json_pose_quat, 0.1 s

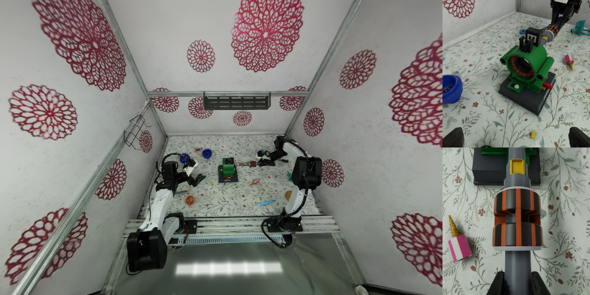R 362 -221 109, 0 64 -77, 100 3 2, 22. L 262 188 188, 52 -77 -37, -83 -56 0, 93. Camera -137 65 878, 65 -1 -76, -2 -100 0
{"right": {"position": [0.362, -0.221, 0.109], "rotation": [0.237, -0.652, -0.677, -0.246], "gripper": 0.022}, "left": {"position": [0.262, 0.188, 0.188], "rotation": [0.260, 0.732, -0.388, 0.496], "gripper": 0.093}}

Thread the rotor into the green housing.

{"right": {"position": [0.365, -0.189, 0.109], "rotation": [0.235, -0.661, -0.666, -0.253], "gripper": 0.000}, "left": {"rotation": [0.260, 0.731, -0.389, 0.497]}}
